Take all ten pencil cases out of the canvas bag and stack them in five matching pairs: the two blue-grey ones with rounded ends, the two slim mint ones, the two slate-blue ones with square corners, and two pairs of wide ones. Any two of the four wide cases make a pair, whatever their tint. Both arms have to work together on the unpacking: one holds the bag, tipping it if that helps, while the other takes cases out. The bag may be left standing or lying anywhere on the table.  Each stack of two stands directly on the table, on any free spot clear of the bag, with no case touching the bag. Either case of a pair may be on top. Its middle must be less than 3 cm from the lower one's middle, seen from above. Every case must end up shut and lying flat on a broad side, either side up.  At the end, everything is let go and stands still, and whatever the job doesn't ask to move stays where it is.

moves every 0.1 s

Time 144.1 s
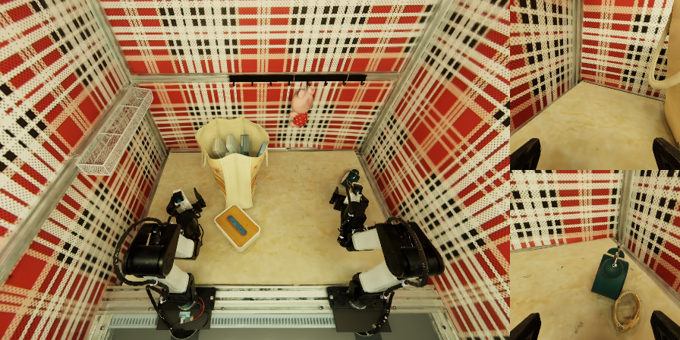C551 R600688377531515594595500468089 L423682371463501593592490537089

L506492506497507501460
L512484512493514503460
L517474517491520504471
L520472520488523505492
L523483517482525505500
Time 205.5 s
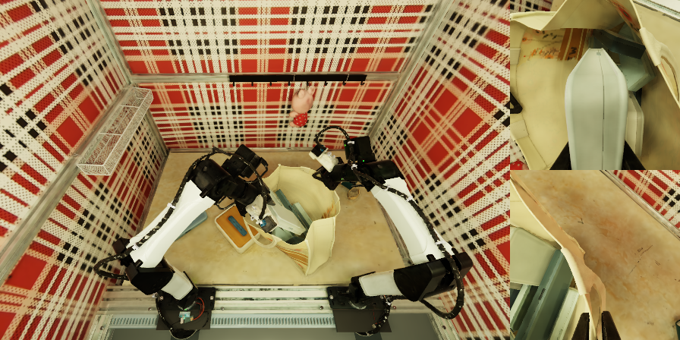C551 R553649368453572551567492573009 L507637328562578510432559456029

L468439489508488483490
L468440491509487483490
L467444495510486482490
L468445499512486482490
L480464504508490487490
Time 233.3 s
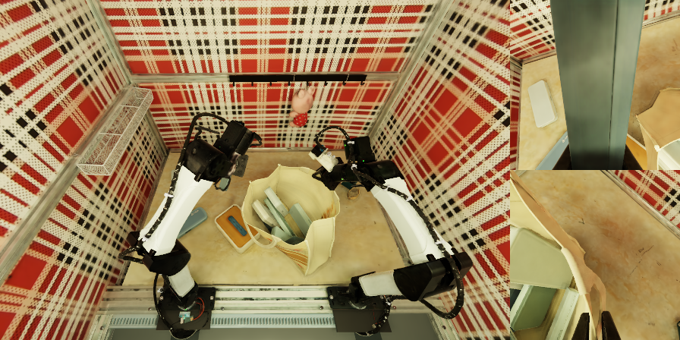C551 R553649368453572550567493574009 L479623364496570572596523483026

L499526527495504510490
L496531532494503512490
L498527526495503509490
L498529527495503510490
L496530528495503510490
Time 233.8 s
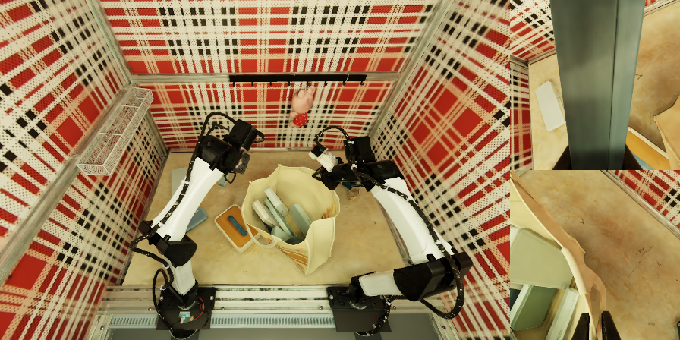C551 R553649368453572550567493574009 L478633374488573567592533480026

L493533533495501512490
L495529527496501510490
L494530527496501511490
L493530527496501511490
L489532532496500512490
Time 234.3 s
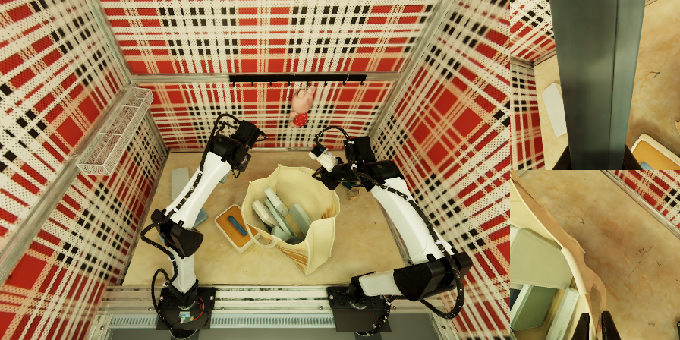C551 R553649368453572550567493574009 L476643384479574564587543478026

L490529526496500511490
L490532526496501511490
L490531526496501511490
L488535530496501512490
L490531525496500511490
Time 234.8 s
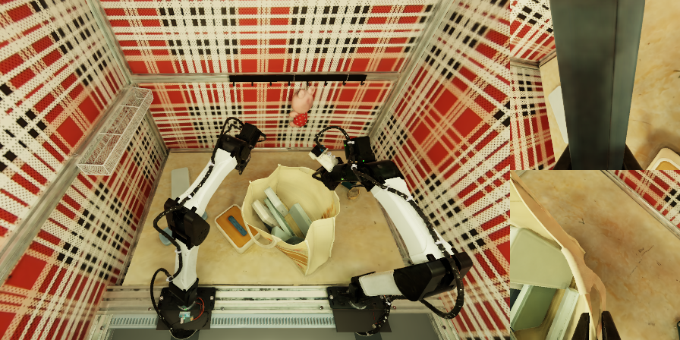C551 R553649368453572550567493574009 L473655394470574560581553476026

L489531524496501511490
L488531524496501511490
L486534528496500512490
L487531523496500511490
L487531524497500511490
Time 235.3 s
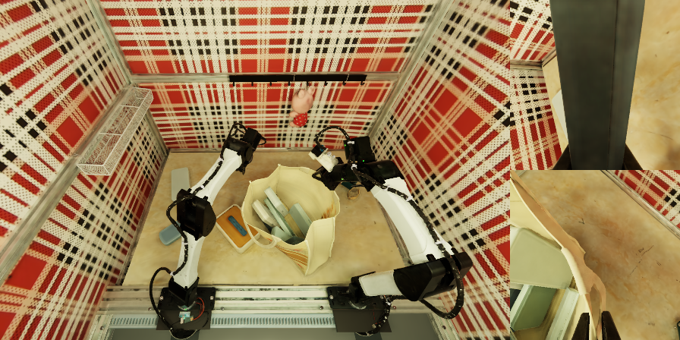C551 R553649368453572550567493574009 L470668403460573556574562472026

L487527525498501511490
L485529528499501511490
L487526523498500510490
L486527523498500510490
L486527524498501511490
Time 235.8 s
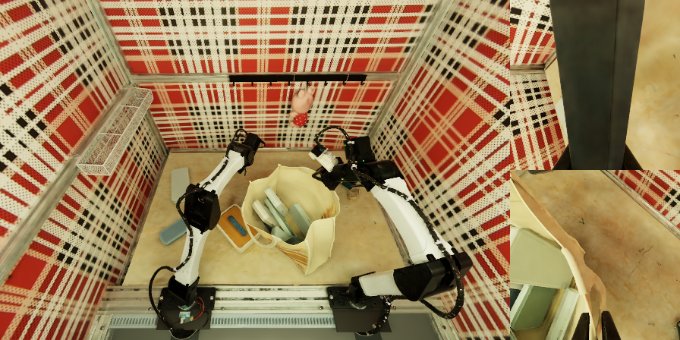C551 R553649368453572550567493574009 L467679411453569554566569469026

L485530528499501512490
L485525523499501510490
L485527522498501510490
L484526523499501510490
L484529525499501511490
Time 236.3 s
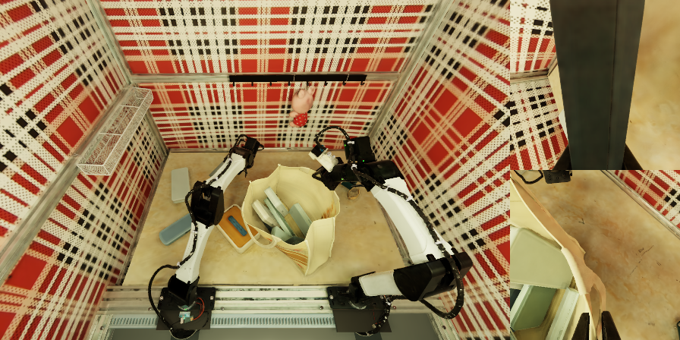C551 R553649368453572550567493574009 L464691419446564554557575467026

L485527521499500510490
L486524518498500509490
L487518515499500508490
L488514514500500508490
L487514512500500507490
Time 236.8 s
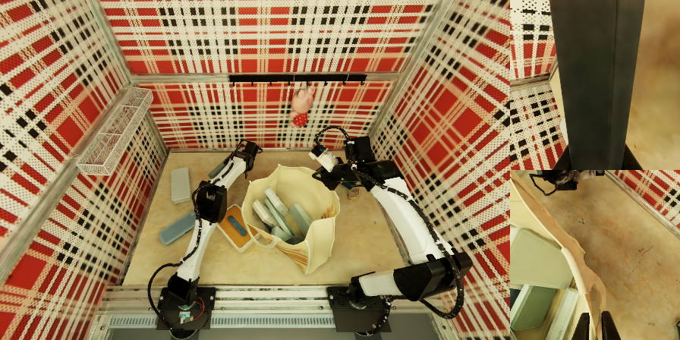C551 R553649368453572550567493574009 L461700425440560554549580465026

L488514510499500506490
L489512509499500505490
L490510508499500505490
L491509507499500504490
L491509507499500504490
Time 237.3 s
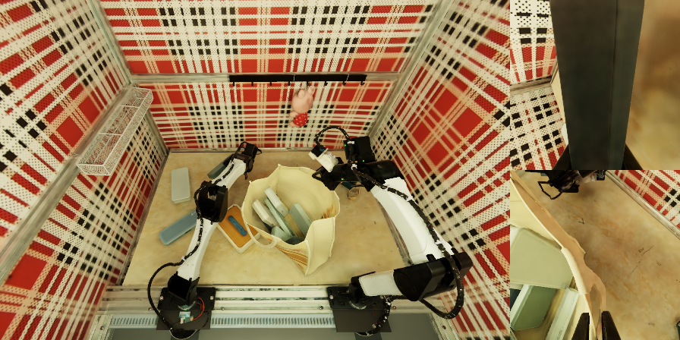C551 R553649368453572550567493574009 L459704428438557554545582464026

L491510506499499504490
L491509505499499504490
L491507503499499503490
L492505502
L492503502
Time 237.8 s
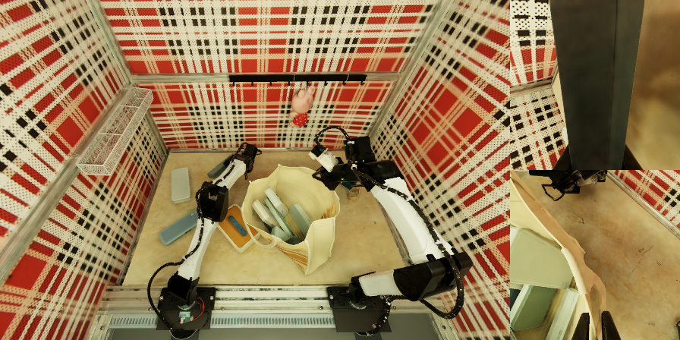C551 R553649368453572550567493574009 L459705429437556554544583464026

L492504501
L492504501
L493504501
L496504500
L499503499
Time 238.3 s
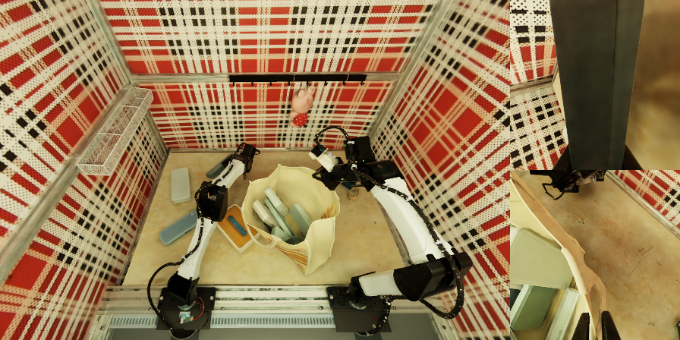C551 R553649368453572550567493574009 L456706430436556553543583464026

hold
L502499500
hold
L502499500
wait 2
L501506500500502500490
L499512500501503499490
L499515499
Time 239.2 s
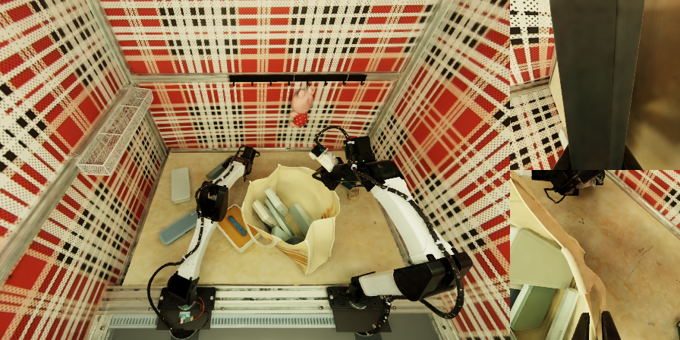C551 R553649368453572550567493574009 L456710430436555554542584465026

L500507500
L502501500499503498540
L501501498498502498540
L503495496497502498535
L505490495498502497505
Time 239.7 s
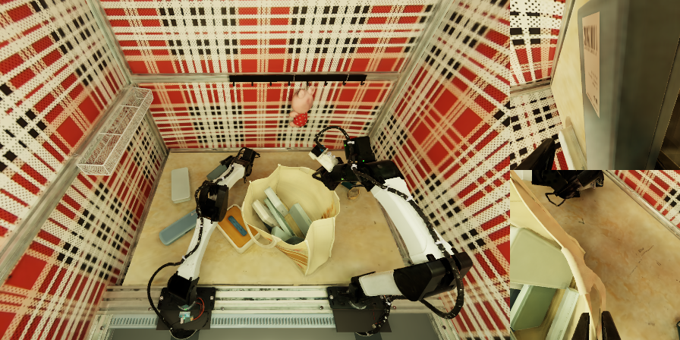C551 R553649368453572550567493574009 L456711430435553555541585466066

L513490489498502497500
L520489483498502497500
L525473478499501497500
L529457475499501497500
L526438473497505497500
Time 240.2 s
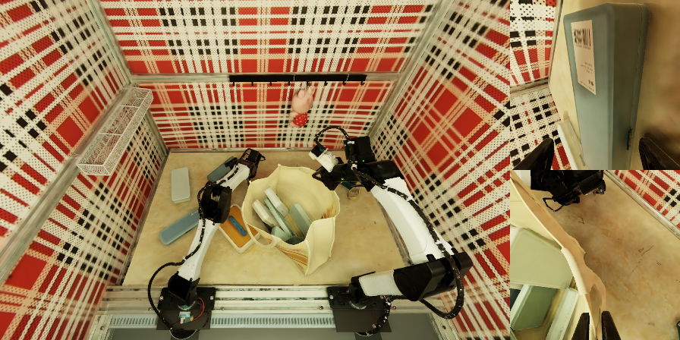C551 R553649368453572550567493574009 L463709425437555554539583461067

L519422474496508496500
L514416470493513496500
L514421466489519497500
L515435460486523498500
L518448456483526500500
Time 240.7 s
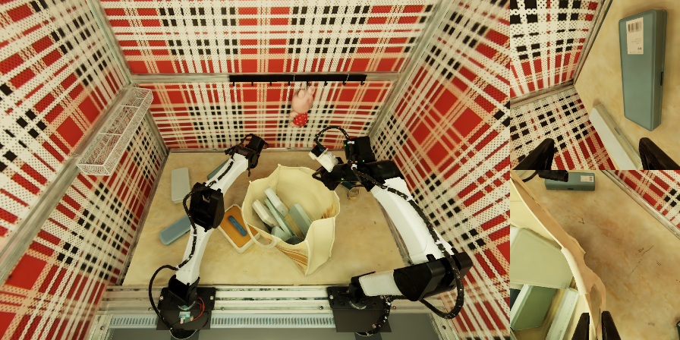C551 R553649368453572550567493574009 L468678416447558561533581452067

L522455455483528500500
L523456455483529500500
L520456453484529499490
L518456451485529499490
L517459448486529500494
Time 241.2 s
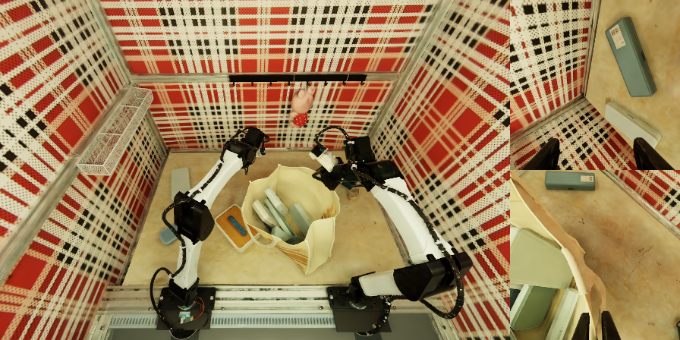C551 R553649368453572550567493574009 L474657402465566567514574434058

L518462446487530500500
L519467445487531500500
L519470444488531501500
L520474444488531501500
L522476443489531502500
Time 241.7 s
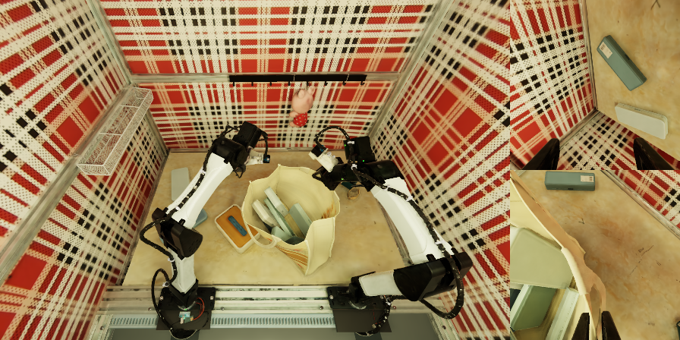C551 R553649368453572550567493574009 L480642385486571569489568427058

L523479445489530501500
L523479446491529501500
L517483456493523499500
L516485455493523500500
L517485453493524500500
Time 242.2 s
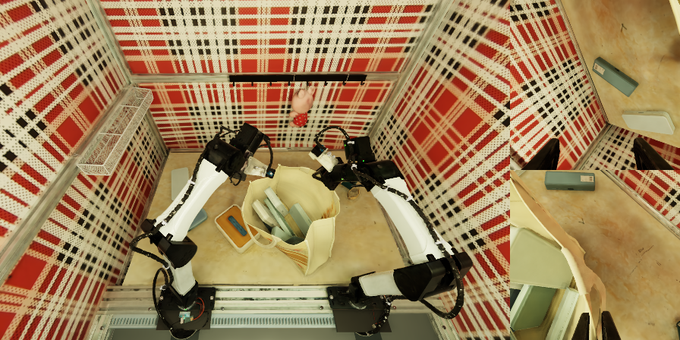C551 R553649368453572550567493574009 L486636371501576565466562429058

L515488460494520499500
L517489456493522499500
L518491454493524500500
L524497451491527501500
L528503450490529501500
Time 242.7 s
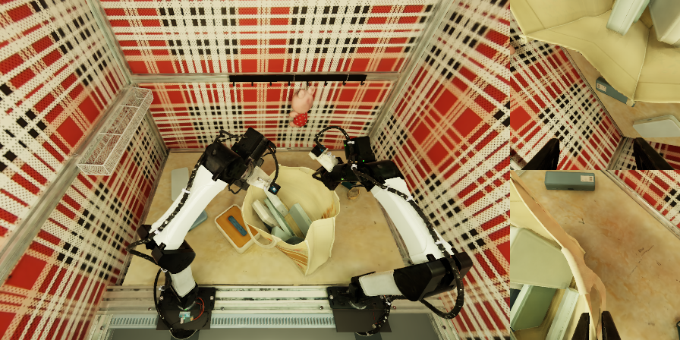C551 R553649368453572550567493574009 L494633359514580559446556437058

L528514460489526501500
L529524469489524501500
L526528475489520501500
L527532482490518500500
L529532488491516499500
